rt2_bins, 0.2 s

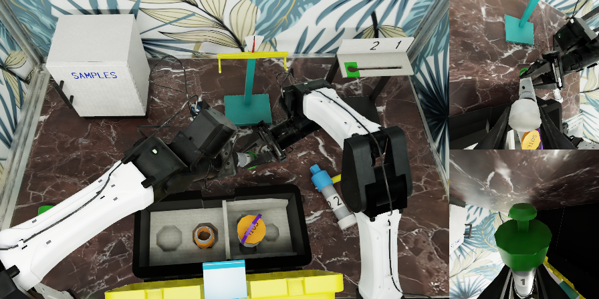R 342 -50 109, -39 84 -37, -86 -47 -18, 32. L 303 -7 191, 43 -38 -82, 0 -91 42, 43. Camera -3 -2 843, 45 0 -89, -1 -100 0

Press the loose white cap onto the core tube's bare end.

0 128 128 128 128 128 128 213 130 126 124 130 129 130 201
